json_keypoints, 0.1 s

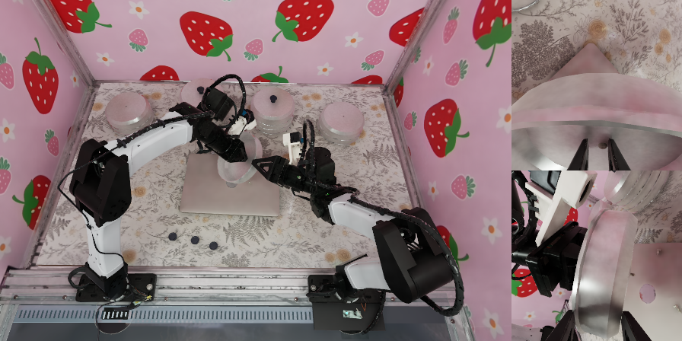R 294 -70 160, 47 84 -25, 26 -41 -88, 42. L 346 -19 122, 6 -54 -84, -70 -62 35, 19. Camera -144 -49 891, 50 -1 -87, 0 -100 2
{"right": {"points": [237.8, -171.5, 190.2, 286.4, -57.5, 187.3, 302.5, -82.7, 132.8]}, "left": {"points": [338.6, 46.1, 222.5, 332.3, -31.0, 128.7, 359.4, -6.9, 115.1]}}

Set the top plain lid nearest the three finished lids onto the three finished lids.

{"right": {"points": [237.8, -171.5, 190.2, 288.4, -60.7, 180.5, 300.5, -79.6, 139.6]}, "left": {"points": [336.3, 46.8, 222.6, 326.8, -30.4, 129.1, 354.0, -6.4, 114.7]}}
